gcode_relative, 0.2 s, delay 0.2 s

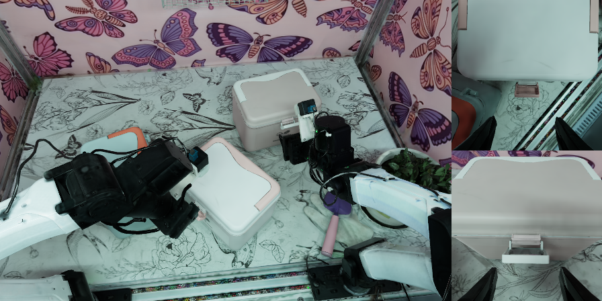R 342 -222 121, 85 18 -50, 21 -98 0, 64. L 138 66 198, 28 -35 -90, -77 -64 1, 63. Camera -128 5 782, 55 -6 -83, -10 -99 0

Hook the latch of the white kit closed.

T1 G91 G1 X2.4 Y1.6 Z-2.7 A0.0 B0.2 C-0.1 S64.5
T2 G91 G1 X-0.6 Y-0.9 Z-11.0 A-6.4 B-5.2 C0.3 S62.0
